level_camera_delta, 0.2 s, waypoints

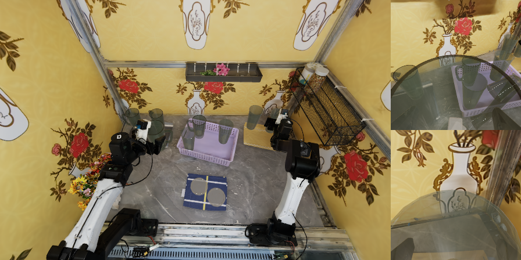R 488 752 698, 25 19 95, 97 0 -26, 90. L -183 584 453, 47 26 84, 87 0 -49, 80. Camera 883, -1 78 63, 100 1 0

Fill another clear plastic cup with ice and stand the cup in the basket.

R502506510498499501501 L500500500500500500487
